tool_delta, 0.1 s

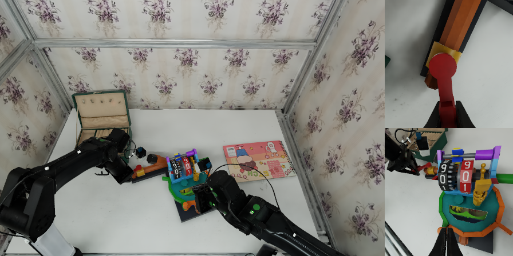R 22 690 324, -55 62 56, 82 25 52, 0. L -242 803 423, 15 98 10, 70 -4 -72, 16. Camera 867, 1 76 65, 100 -2 0

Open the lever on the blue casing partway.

L504484491499499527499
